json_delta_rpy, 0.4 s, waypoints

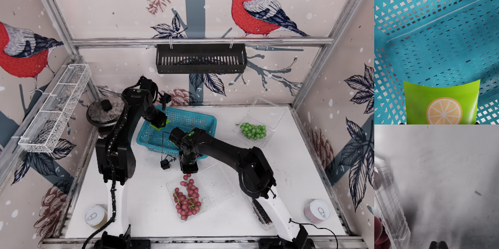R 298 71 48, -6 15 -99, 98 19 -3, 0. L 488 190 166, 28 -23 -93, -63 -77 0, 49. Camera -118 61 885, 64 0 -77, -1 -100 -1

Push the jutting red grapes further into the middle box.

{"right": {"position": {"x": -35.0, "y": -4.8, "z": 10.0}, "rotation": {"roll": 0.2, "pitch": -1.2, "yaw": 1.8}}, "left": {"position": {"x": -1.6, "y": -0.2, "z": -6.8}, "rotation": {"roll": 1.0, "pitch": 1.0, "yaw": 0.1}, "grip": 0.42}}
